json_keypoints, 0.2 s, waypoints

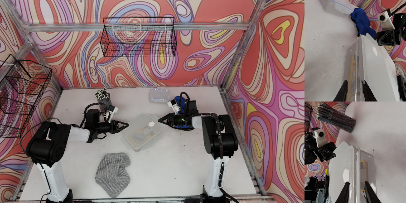R 411 -120 83, 20 91 -36, 37 -41 -84, 21. L 392 81 78, 32 -89 -33, -56 -46 69, 20. Camera -120 -67 905, 63 0 -77, -2 -100 -1
{"right": {"points": [386.4, -229.7, 126.4, 403.4, -112.0, 100.3, 418.3, -128.7, 66.4]}, "left": {"points": [354.3, 187.3, 117.6, 381.1, 71.5, 91.4, 403.4, 89.8, 63.8]}}

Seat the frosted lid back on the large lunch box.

{"right": {"points": [384.5, -226.1, 124.2, 402.3, -109.3, 94.9, 416.0, -127.0, 60.9]}, "left": {"points": [355.8, 188.7, 118.6, 380.8, 72.4, 93.0, 404.0, 90.7, 64.8]}}
